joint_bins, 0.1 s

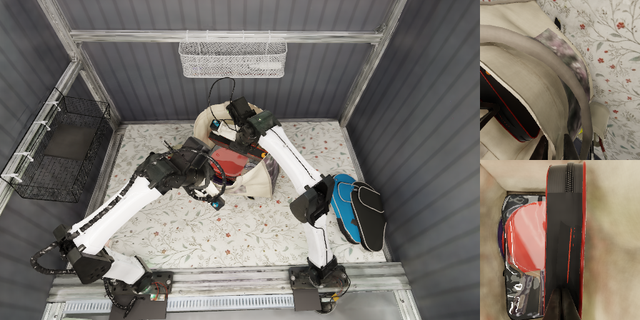R joints 34 119 133 -74 4 -35, 413 -32 254, 44 22 -87, 85 -41 33, 3. L joints -46 83 93 -67 -7 101, 257 66 277, 45 -30 -84, -44 74 -51, 12. Camera -161 -16 970, 57 -3 -82, -3 -100 1

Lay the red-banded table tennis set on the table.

128 128 128 128 128 128 7 128 128 128 128 128 128 0
